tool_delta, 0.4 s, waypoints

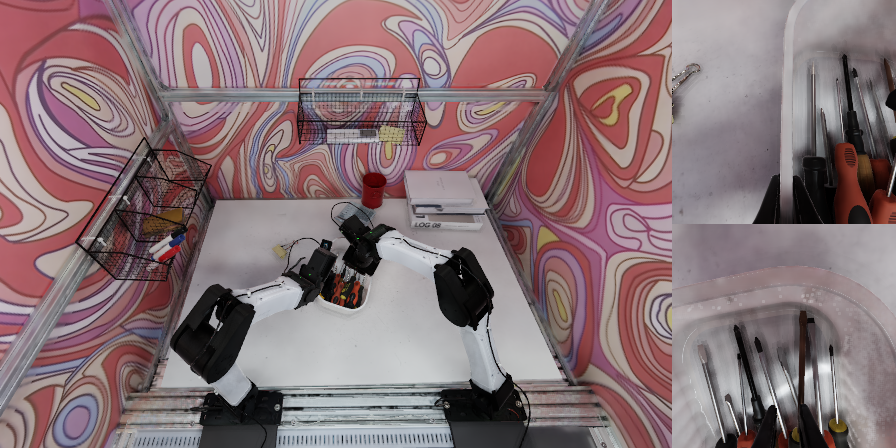R 64 840 518, -14 96 26, 86 25 -45, 15. L -49 823 482, 8 75 66, 96 13 -26, 5. Camera 898, 0 77 64, 100 0 0

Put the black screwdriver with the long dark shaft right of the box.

R494508515498499500499 L500500500500500500495
